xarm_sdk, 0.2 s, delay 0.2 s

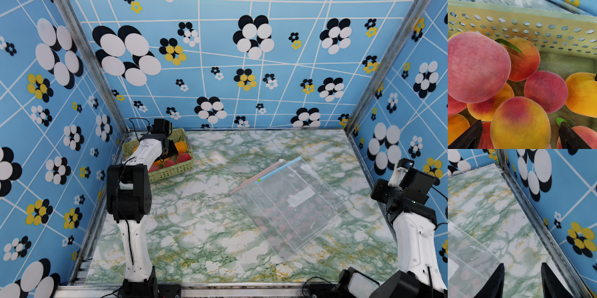R 287 -474 189, 67 -35 -66, -46 -89 1, 39. L 527 341 82, 46 26 -85, 48 -88 -1, 82. Camera -108 61 884, 64 0 -77, -1 -100 -1
right.set_servo_cartesian([287.4, -473.6, 189.5, 179.6, -48.6, -26.9])
right.set_gripper_position(358)
left.set_servo_cartesian([526.9, 341.1, 82.1, -179.5, -31.8, 28.1])
left.set_gripper_position(757)

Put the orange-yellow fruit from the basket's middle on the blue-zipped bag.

right.set_servo_cartesian([287.4, -473.6, 189.5, 179.6, -48.5, -26.9])
right.set_gripper_position(353)
left.set_servo_cartesian([526.0, 343.2, 63.5, -179.3, -30.7, 27.2])
left.set_gripper_position(763)
